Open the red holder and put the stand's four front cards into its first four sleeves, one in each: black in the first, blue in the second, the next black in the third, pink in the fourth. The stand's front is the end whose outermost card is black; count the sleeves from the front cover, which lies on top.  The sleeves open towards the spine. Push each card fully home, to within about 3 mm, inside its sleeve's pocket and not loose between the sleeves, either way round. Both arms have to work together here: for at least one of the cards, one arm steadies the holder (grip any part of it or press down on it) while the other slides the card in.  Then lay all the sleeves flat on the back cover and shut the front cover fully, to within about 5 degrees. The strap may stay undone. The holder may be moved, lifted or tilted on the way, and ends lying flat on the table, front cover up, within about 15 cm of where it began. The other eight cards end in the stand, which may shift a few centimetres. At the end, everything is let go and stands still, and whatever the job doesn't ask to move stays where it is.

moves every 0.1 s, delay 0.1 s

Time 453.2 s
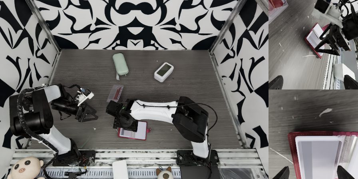C559 R490704311489599499599511488071 L453685324587548490532429437090

R502483505
R502484504
R503489503
R504495502
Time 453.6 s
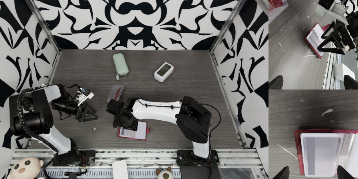C559 R490700312486599500598514488071 L453685324587548490532429437090

R502499501
hold
hold
R498499501
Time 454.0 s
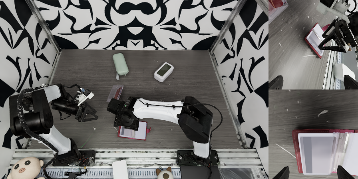C559 R491700312487599499598513488071 L453685324587548490532429437090

R498500501
hold
hold
hold
R506493500500500501521 L504503501496497500460
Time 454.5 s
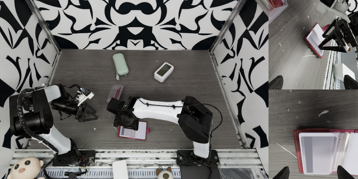C559 R491699312487599500598513488071 L453685324587548490532429437090

R514485500501500502521 L507505501492494501460
R521478499501501503511 L510507502489491501468
R526475497501501503500 L512507503488489501488
R534479496500502505500 L514506504487488501494
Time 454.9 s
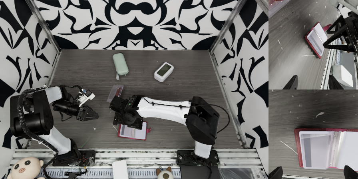C559 R494692313482598502597518487091 L455687323587549490536425445040

R540485496500503507500 L516506503486488501500
R544488496500504509500 L517505502487489500500
R539486498502504512500 L517506502487489500500
R535484499503503514500 L517506502486488500500
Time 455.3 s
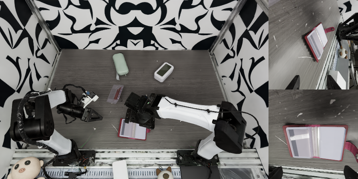C559 R509686312475597504595525482091 L460690321586550490543419459040

R533485499503503514500 L517505502487488500500
R533486500502502514500 L517505503487488499500
R533487499502502514500 L518504504487488499500
R533488498502501514500 L518504504487489499500
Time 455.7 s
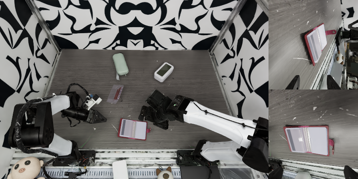C559 R522679313461592510589540477091 L464692318585551491548416475040

R533487496502501514500 L518504504488490499500
R534487495501500513500 L518503504489490499500
R533490494500499512500 L517503504490490498500
R522497492498497508500 L513501506493492498500
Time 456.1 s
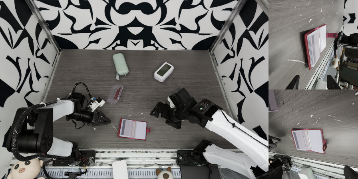C559 R533673315450585518581553474091 L469694316585552490551415488040

R508504489497495504500 L514502506496494497500
R498508489496493501500 L517503505498496496500
R496509491497495501500 L518505501500498495500
R496508494497496501500 L517505502502499494500
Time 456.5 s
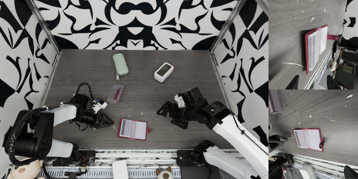C559 R538671314446582518578557474091 L473697315585552490551414496040

R497508495498497500500 L515505505503499494500
R497507496498497500500 L514504506503500495500
R497506497 L512504506502500495500
R497503499 L509501506501500496500
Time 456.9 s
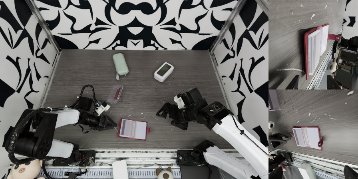C559 R538673313446583515579556475091 L476700313586550490549413496040

R498501500 L508502504501500496500
R498500501 L508502503501500496500
L509504500500500496500
L509504500500500496500
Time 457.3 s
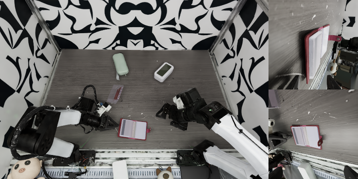C559 R537673312445583514579556475091 L477701313587549490549413497040

L508502502501500496500
L506499504501500496500
L505497505502500497500
L504497504502500497500
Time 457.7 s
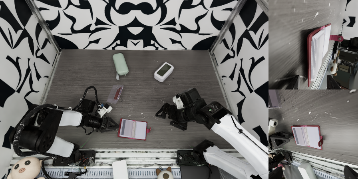C559 R537673313445582514579557476091 L478703312587548490548412498040

L504497503501501497500
L504498503501501497500
L503498502
L503498503
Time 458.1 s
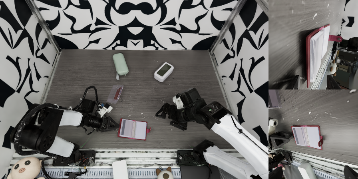C559 R537673313445582514579557476091 L479703312588547489547412498040

L502498503
L501499502
hold
hold
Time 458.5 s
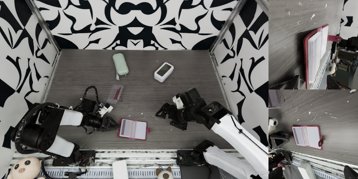C559 R537673313445582514579557476091 L479702313588546489546411497040

hold
L506498505501498500500
L511497508502497500500
L515497506501497500500
L514500503501497501500
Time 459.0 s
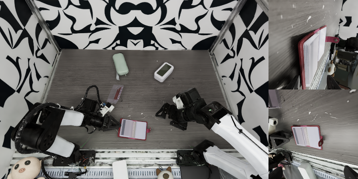C559 R537673313445582514579557476091 L483701314589544489544410496040

L511502499499497503500
L509502497498497504500
L506499497497496505500
L504495497497496505500
